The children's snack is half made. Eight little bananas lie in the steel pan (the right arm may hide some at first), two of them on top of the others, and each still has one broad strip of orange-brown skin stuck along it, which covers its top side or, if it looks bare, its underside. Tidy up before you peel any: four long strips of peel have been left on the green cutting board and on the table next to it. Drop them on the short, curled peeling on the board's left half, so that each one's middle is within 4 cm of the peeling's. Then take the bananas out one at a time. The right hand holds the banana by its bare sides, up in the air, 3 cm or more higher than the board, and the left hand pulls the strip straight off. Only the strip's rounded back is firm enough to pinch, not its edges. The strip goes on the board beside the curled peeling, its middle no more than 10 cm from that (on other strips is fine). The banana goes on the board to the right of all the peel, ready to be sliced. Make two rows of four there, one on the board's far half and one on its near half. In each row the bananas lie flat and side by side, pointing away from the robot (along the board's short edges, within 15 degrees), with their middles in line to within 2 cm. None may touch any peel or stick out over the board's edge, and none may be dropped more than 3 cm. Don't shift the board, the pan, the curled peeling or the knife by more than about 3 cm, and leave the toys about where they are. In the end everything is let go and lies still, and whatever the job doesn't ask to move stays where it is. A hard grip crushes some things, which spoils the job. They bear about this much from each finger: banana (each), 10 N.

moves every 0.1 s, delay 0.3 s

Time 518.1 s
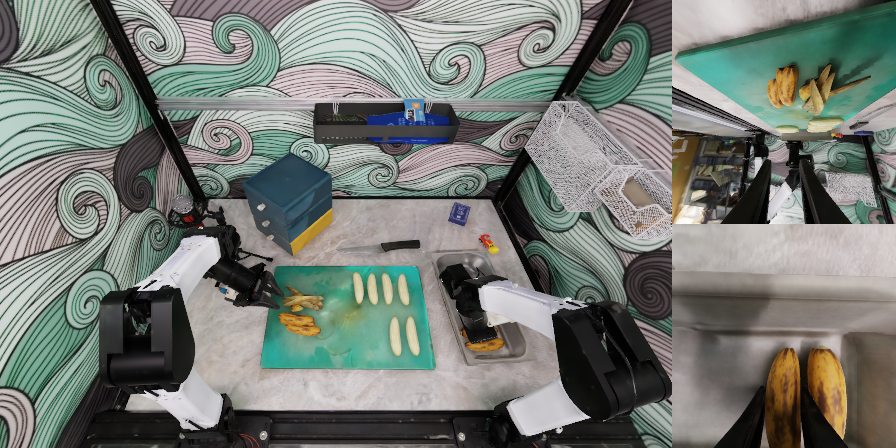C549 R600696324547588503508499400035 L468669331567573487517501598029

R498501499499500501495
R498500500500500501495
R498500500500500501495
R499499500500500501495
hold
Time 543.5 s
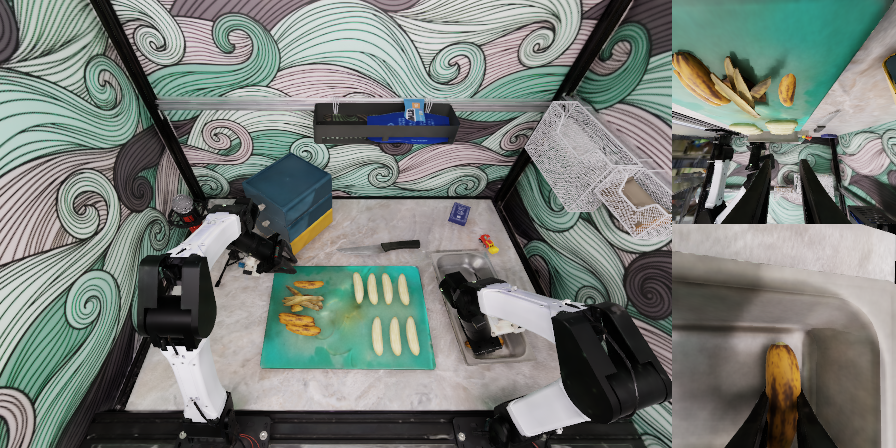C549 R600696314546588489507483402025 L474672358568573498500502600029

R500444517506494498500
R501453512505494497500
R501459507503488494500
R500462507503482491500
R497462510505476489500
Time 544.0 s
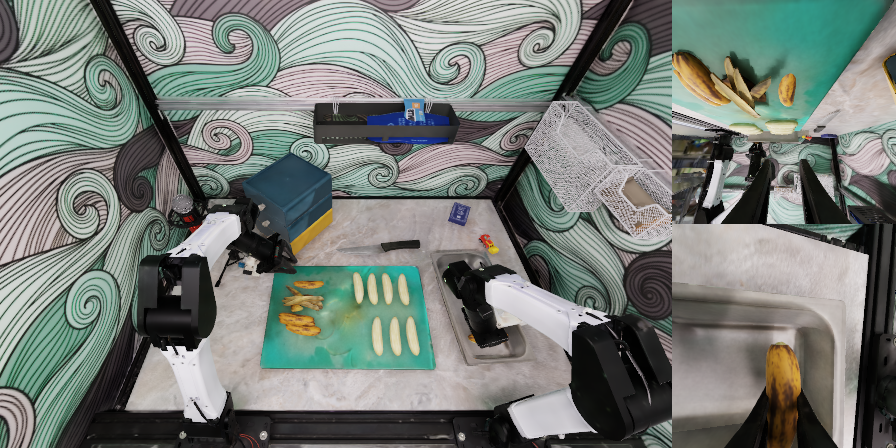C549 R599685315544589488509482402025 L474672358568573498500502600029

R496462514508474488500
R493466516509473488500
R490468517509473488500
R488469518509473488500
R487469519510474489500
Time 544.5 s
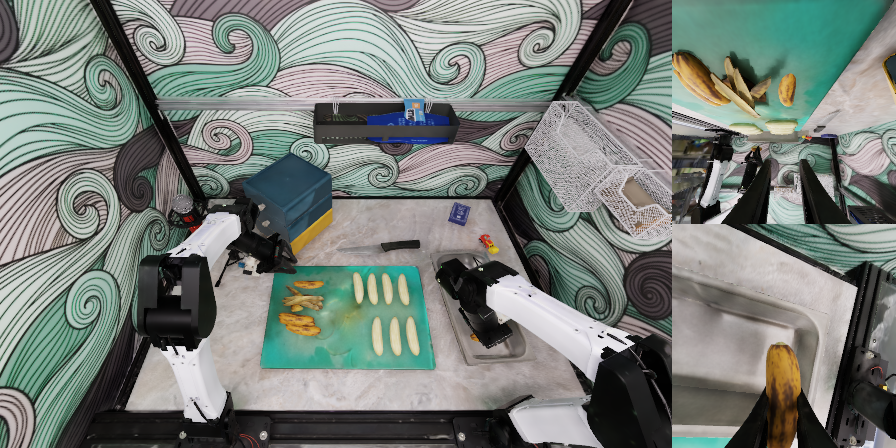C549 R595675314552585499533479408025 L474672358568573498500502600029

R485471521511474490500
R484472522511474490500
R480477523512474490500
R477480525512473491500
R475483526513473492500
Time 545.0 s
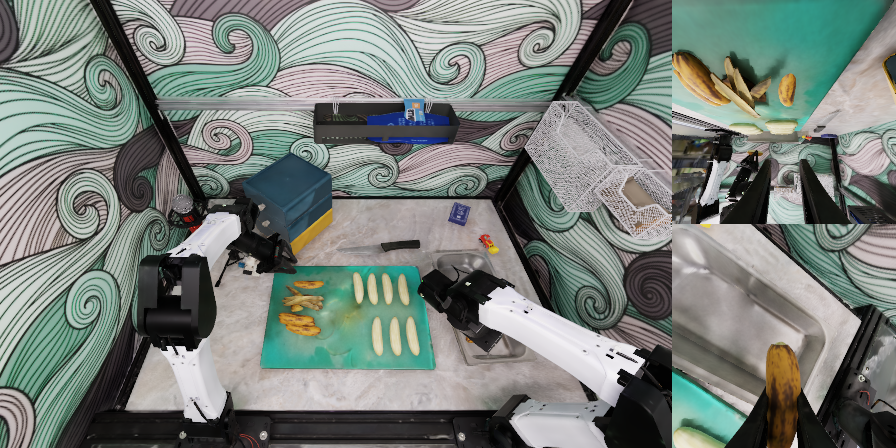C549 R589670315557581517557476422025 L474672358568573498500502600029

R473486527513474492500
R473488527513474493500
R471488527513473493500
R470488527512473493500
R468487527513473494500
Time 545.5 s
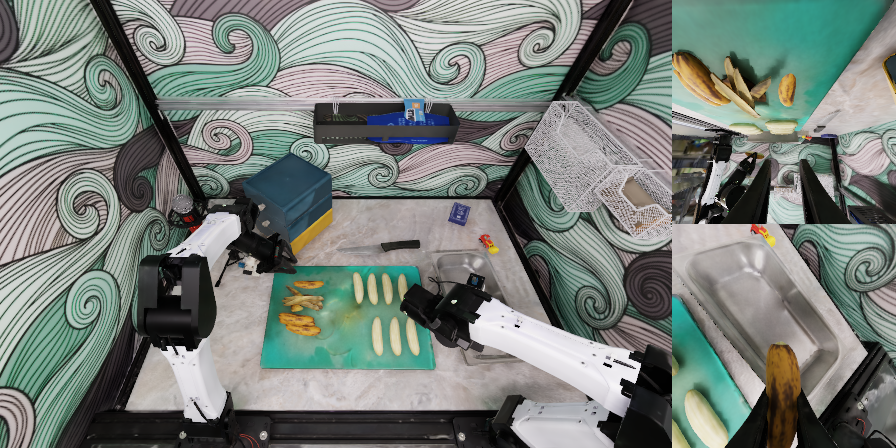C549 R579668319555574539579470447025 L474672358568573498500502600029

R466486527513473494500 L508497497502503498500
R466486527513473495500 L515495493504507497500
R465484526514474496500 L528490486506512495500
R466482526514475497500 L538485481509517492500
R471480523514481499500 L536484481508516492500
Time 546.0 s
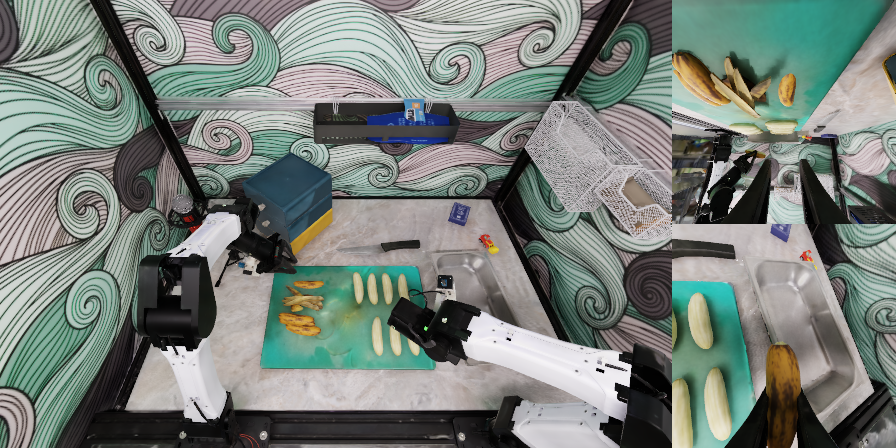C549 R571670322546570555589462474025 L474672358568573498501501600029

R471480523514481499500 L537480479509516491500
R469480523514481499500 L537477479510517490500
R472480521513483500500 L533477480510515491500
R470478521514483501500 L537477478510517490500
R468477521514481501500 L538475477510517490500
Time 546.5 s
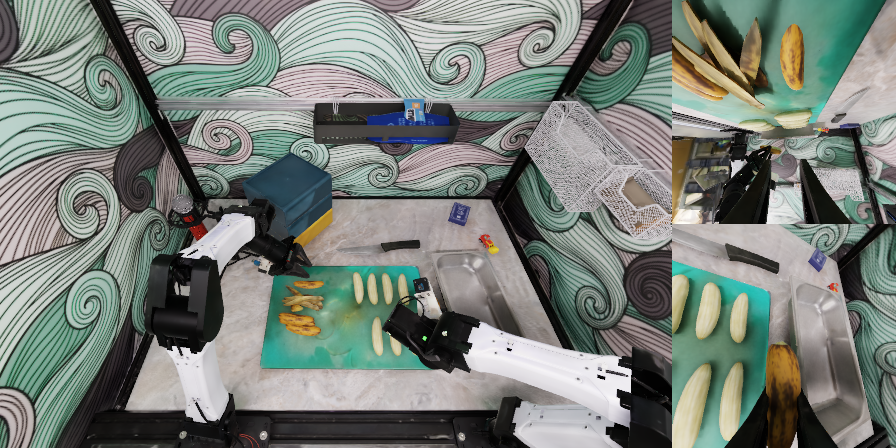C549 R563672326533566568589454502025 L486669353571570491520493598029

R470477519513484503500 L533477479509515491500
R468477518513483503500 L535474479510516490500
R466478517512481503500 L537471479512517489500
R468479515511483504500 L533472482511516490500
R466479514511481504500 L537473481511518489500
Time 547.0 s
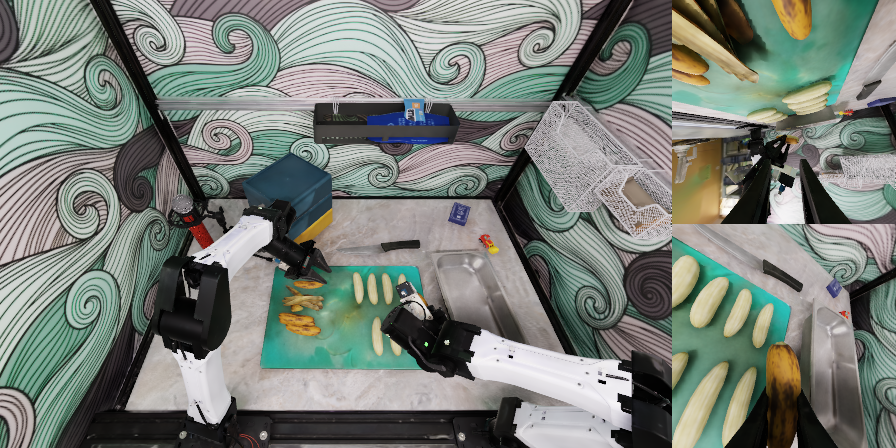C549 R556673329521563575583448520025 L499666346573566482538483591029

R465477513511481505500 L536474483511517489500
R467477512511483506500 L531479485509515490500
R468475511511484507500 L529488486507515491500
R469474511511486508500 L526495490505513492500
R471474511511487508500 L524499493504512493500
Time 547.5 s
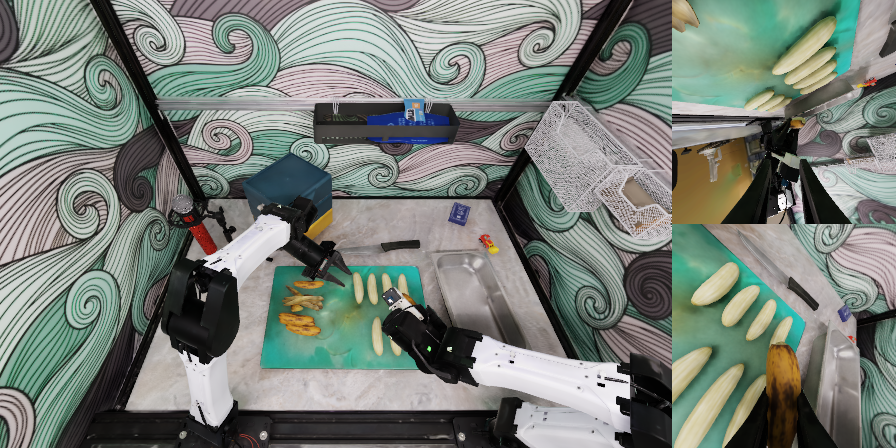C549 R551675330509562578573443537025 L511659341574562475552469579029

R473473511511489508500 L522499492504511493500
R475473511510491509500 L519496493503509494500
R477473511510492510500 L516495494503508494500
R478473510510493510500 L515495495503508494500
R479473511510494510500 L514497494502507494500
